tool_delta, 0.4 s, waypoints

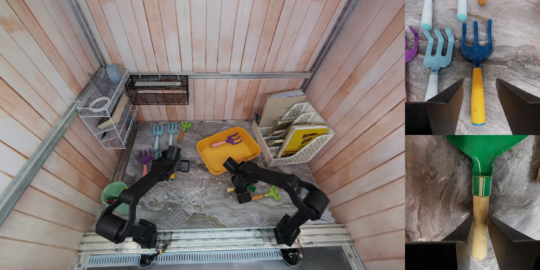R 186 867 342, 1 100 10, 21 9 -97, 13. L -166 800 447, -8 80 59, 100 9 3, 38. Camera 892, 0 77 63, 100 0 0

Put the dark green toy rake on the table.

R500501502499500500524 L500500500500500500499
